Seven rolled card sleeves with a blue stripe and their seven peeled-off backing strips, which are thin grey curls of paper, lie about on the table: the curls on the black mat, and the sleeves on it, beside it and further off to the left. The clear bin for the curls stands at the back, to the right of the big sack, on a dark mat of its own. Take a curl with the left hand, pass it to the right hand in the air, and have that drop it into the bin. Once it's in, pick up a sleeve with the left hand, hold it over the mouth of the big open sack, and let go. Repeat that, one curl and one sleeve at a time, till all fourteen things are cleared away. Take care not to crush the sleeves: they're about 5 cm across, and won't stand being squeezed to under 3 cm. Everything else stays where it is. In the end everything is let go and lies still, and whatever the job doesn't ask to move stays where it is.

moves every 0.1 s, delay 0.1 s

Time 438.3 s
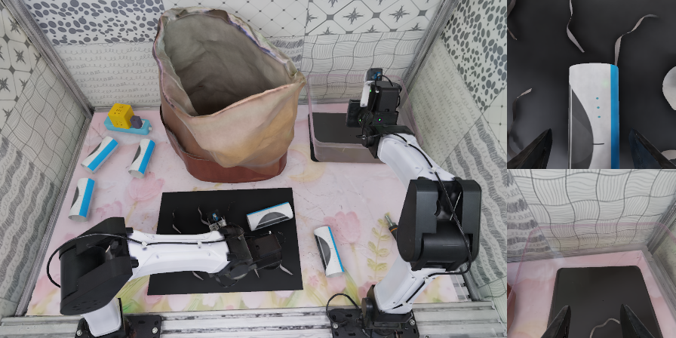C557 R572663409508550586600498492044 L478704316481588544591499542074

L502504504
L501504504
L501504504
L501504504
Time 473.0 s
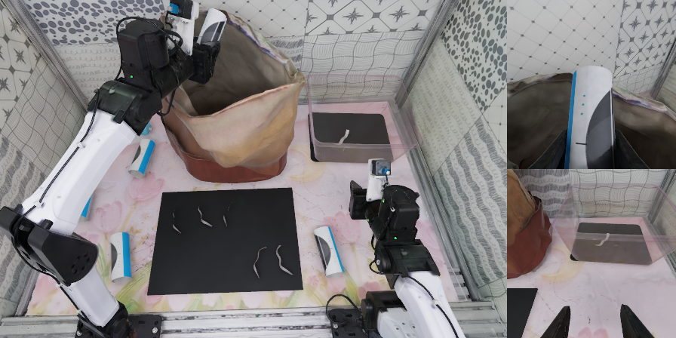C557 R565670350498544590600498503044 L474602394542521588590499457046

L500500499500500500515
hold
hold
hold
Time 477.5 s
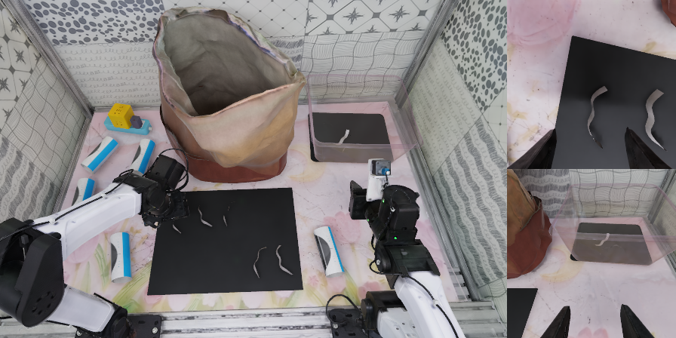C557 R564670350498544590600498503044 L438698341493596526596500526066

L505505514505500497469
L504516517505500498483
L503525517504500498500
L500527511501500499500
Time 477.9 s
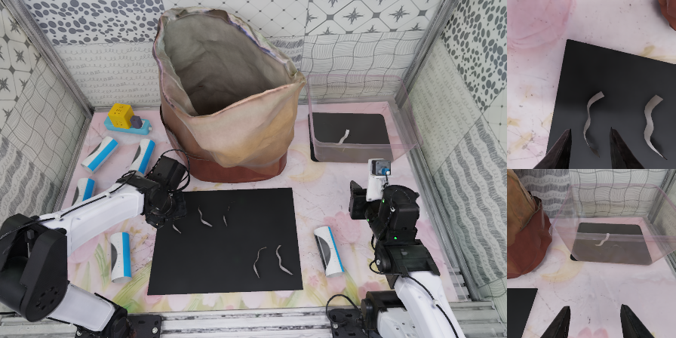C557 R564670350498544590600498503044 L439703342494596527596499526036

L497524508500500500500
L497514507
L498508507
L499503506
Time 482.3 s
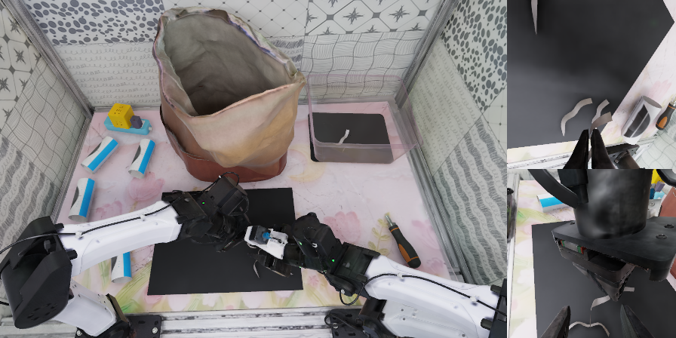C557 R495681315421551533529484594044 L493689322547587514573452548002

R501507500 L506493501501500497500
R501508499 L503496501
R502508499 L501497500
R502508499
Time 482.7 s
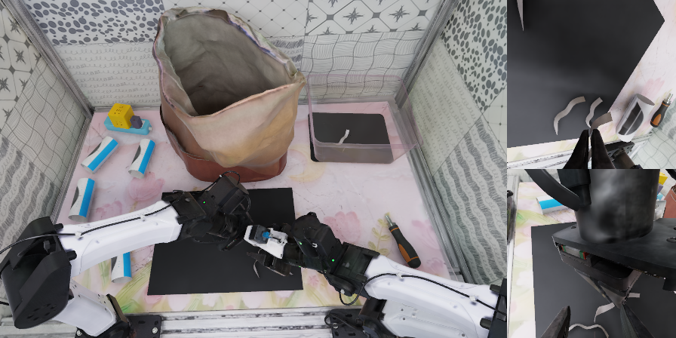C557 R495681315421551534530484594044 L495688322549586515572450548002

R502507499
R501505500
R501502500
hold
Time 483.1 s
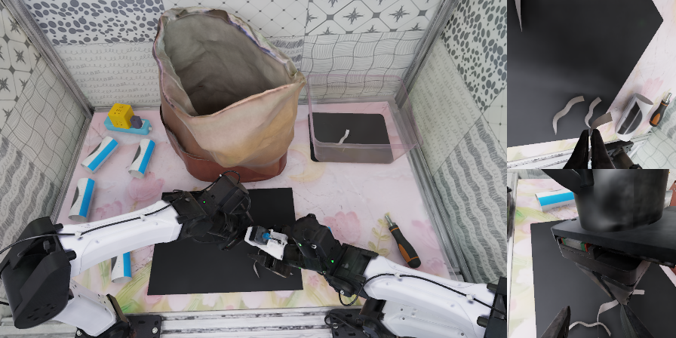C557 R495683315421552534530485594044 L495688322550586515572450548002

hold
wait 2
R500500500501500500461
R500500500501500500461
R500500500501500500481
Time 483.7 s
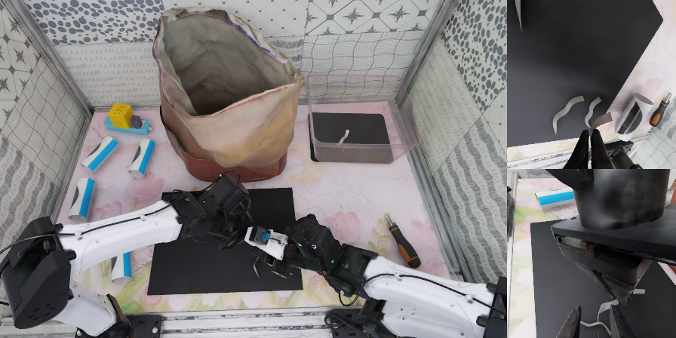C557 R496683315422552534530485594014 L495688322550586514572450548002

hold
hold
hold
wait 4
R500500499500499500496
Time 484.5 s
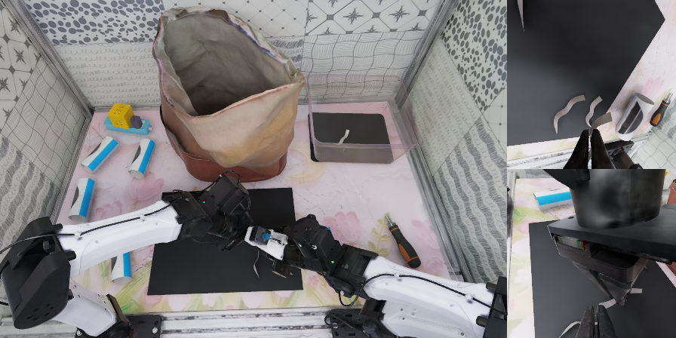C557 R495683315422552534531484594003 L495688322549586514572450548002

hold
hold
R500500499499499500507
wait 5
L501500500501500500540
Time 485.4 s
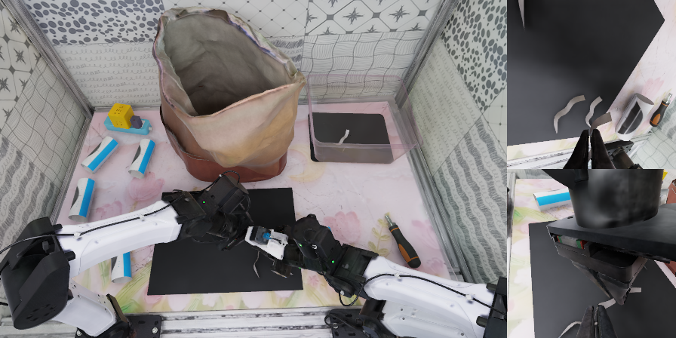C557 R496683315421551534531484594002 L495688322549586514572450549002

L501500500501500500540
L500501500501500500540
R501499503 L499502498500501501534
R501499504 L498503498499501501526
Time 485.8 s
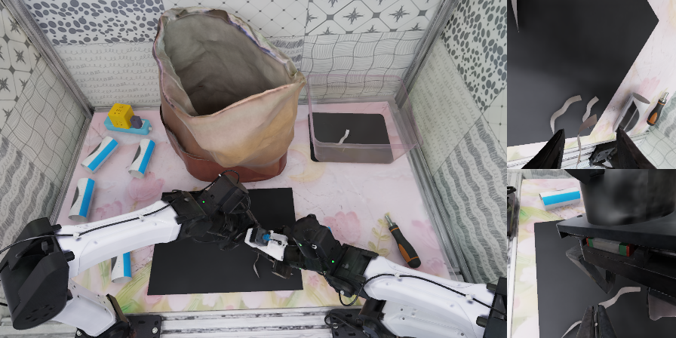C557 R495683314421552532528486595002 L495687322551585516571449548057

R501499504 L498503497499500501509
R501498504 L498504497
R501498503 L498504498
R500498503 L497503498
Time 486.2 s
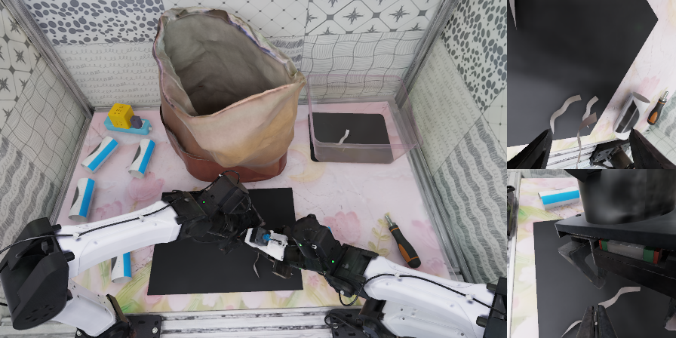C557 R495684314421552532529485595002 L495687322551585516572448547074

R500498502 L488500496497502503500
R499498501 L478497493495504506500
R499498501 L475486501497501504500
R499498500 L476475513500497500500
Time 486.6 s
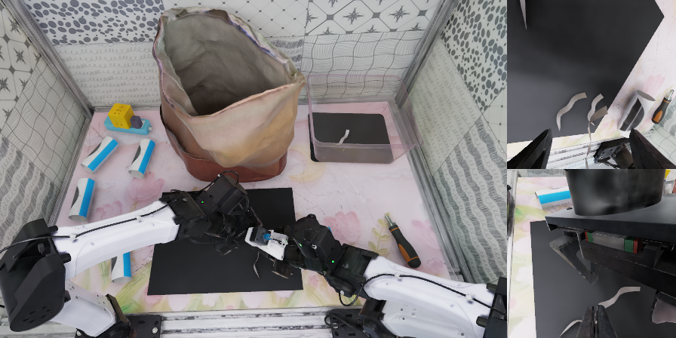C557 R496684315422552534530485594002 L492686320548587512574452547074

R506502501499502500500 L483474517503493497500
R514506501497505500500 L489479515505491496500
R529507510496511500500 L494492507504491497500
R541511517495517499500 L496503503503490499500
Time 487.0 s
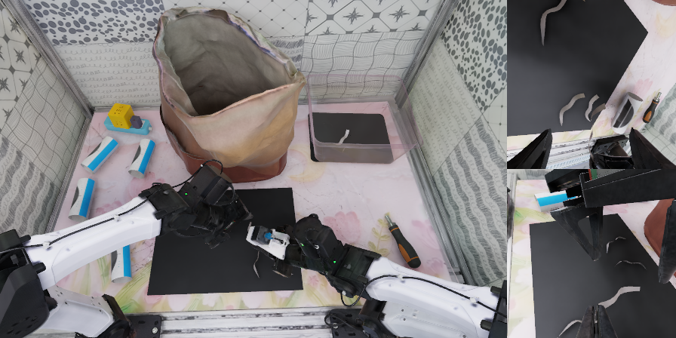C557 R497682315421551536532485593002 L488679324551584518570447548074

R550501534496524499500 L499513497502491501500
R552490546498528501500 L503516494501493503500
R553479556499530501500 L511513491500497505500
R550468561500530502500 L516511492500500506500
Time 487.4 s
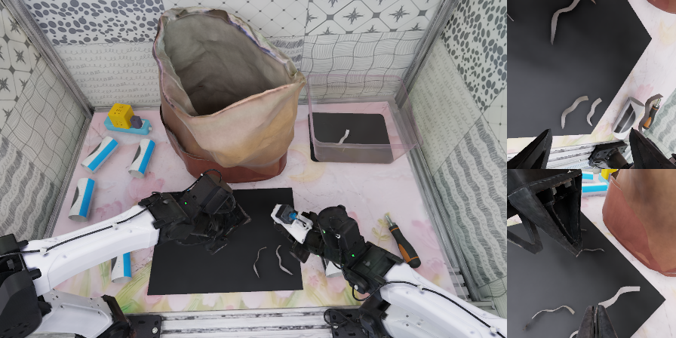C557 R512679329433549556557485581002 L488682321548585522568448552074

R548463562501529502500 L526510495500503508500
R547466562500528502500 L534508497500505509500
R549472561498527502500 L539505498501505509500
R551474561498527503500 L539507496502506509500
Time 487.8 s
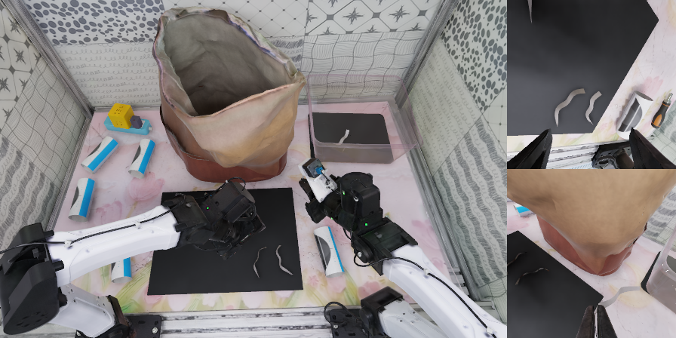C557 R528665351453545576580485558002 L497684319544588519574452547074

R553477562499527504500 L536510493503506510500
R554479564499526505500 L534512492503506511500
R555489566498526505500 L533512493503507512500
R556493568498525506500 L534512495503507512500
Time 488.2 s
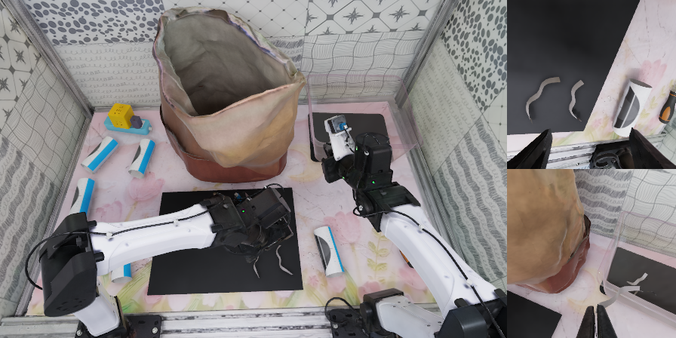C557 R545657373476546586594488532002 L511685316540590517581456538074

R555499568498525506500 L533512496504507511500
R555503567499524507500 L531513496504508511500
R549508561499521507500 L530513495505508511500
R544512554499518506500 L530513496505508510500
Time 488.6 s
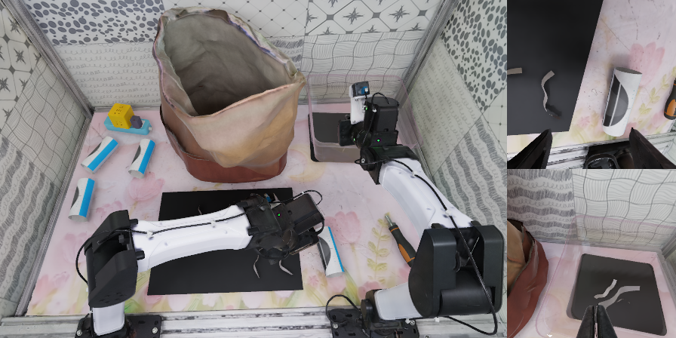C557 R561658395496549587599493508002 L525686314537592517587460530074

R532513540499513505500 L527514496505507509500
R522512529500509504500 L524515496504506509500
R512509516500506503500 L520515498504505508500
R507505509501503502500 L518515498504505507500
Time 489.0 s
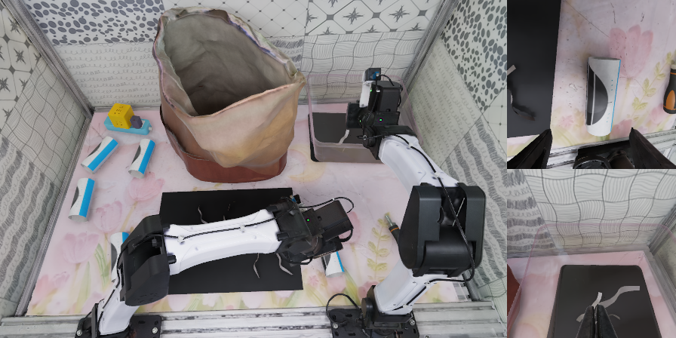C557 R571661407506551586600497495002 L537686312535592518590462521074

R505502506 L512515499504504507500
R504502505 L510514499503503506500
R504503505 L507514500503502505500
R503502505 L505513501502501505500
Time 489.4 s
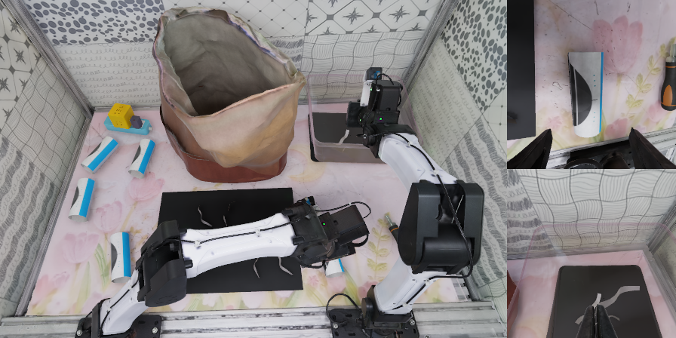C557 R571662408506551586600498494002 L543687311535592519591462516074

R503503504 L502513502502501505500
R502502503 L501513502502500504500
R501501502 L498514502501500505500
L498514502501500505500
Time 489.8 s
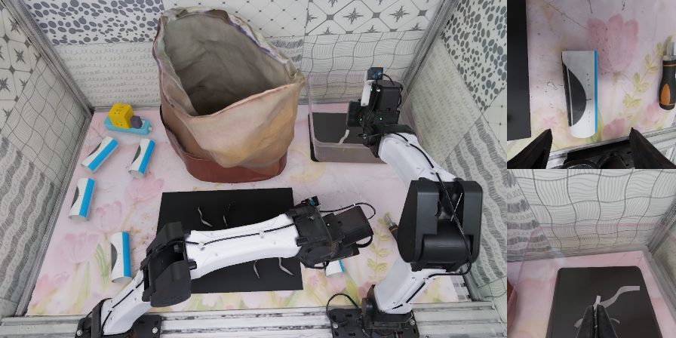C557 R572662409507550586600498493002 L544687311535592519591462515074

L498514502501500505500
L498514502501500504500
L498513502501500504500
L498508501
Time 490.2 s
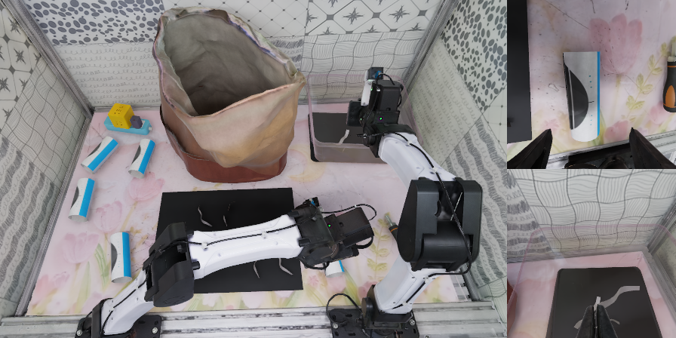C557 R572662409507550586600499493002 L544689311533592520592464515074

L498504501
hold
L501498500
L501497500
